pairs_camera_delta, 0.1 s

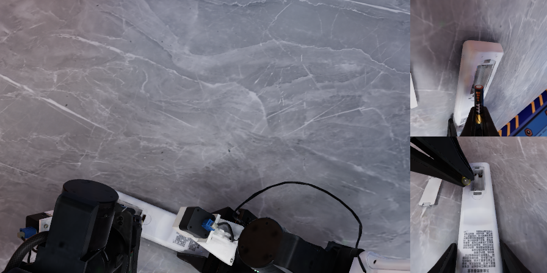R -14 148 743, -76 -7 65, 37 -87 33, 48. L -100 121 713, 26 -15 95, 10 -98 -18, 9. Camera 768, 0 -32 -95

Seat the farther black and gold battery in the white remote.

R: rotation rx=+0.0 ry=-0.1 rz=-0.1 grip=-44 | L: position x=+8 y=-10 z=-3 rotation rx=+2.8 ry=+2.3 rz=+1.4 grip=-9
